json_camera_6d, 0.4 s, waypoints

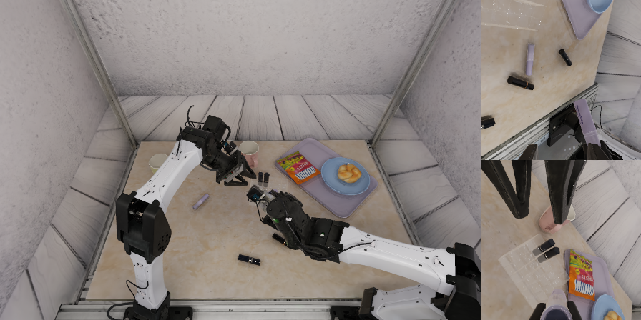R 95 106 751, -21 -40 89, 63 -75 -20, 15. L 24 59 792, 74 48 47, 67 -57 -48, 34. Camera 887, 0 -66 -75
{"right": {"position": [0.095, 0.106, 0.751], "rotation": [-0.752, -0.517, -0.409, 0.626, -0.755, -0.197], "gripper": 0.015}, "left": {"position": [0.024, 0.059, 0.792], "rotation": [-0.034, -0.669, 0.743, 0.667, -0.568, -0.481], "gripper": 0.034}}

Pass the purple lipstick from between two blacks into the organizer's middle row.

{"right": {"position": [0.099, 0.060, 0.750], "rotation": [-0.612, -0.715, -0.337, 0.779, -0.618, -0.103], "gripper": 0.000}, "left": {"position": [-0.031, 0.076, 0.841], "rotation": [0.112, -0.729, 0.675, 0.811, -0.326, -0.486], "gripper": 0.035}}
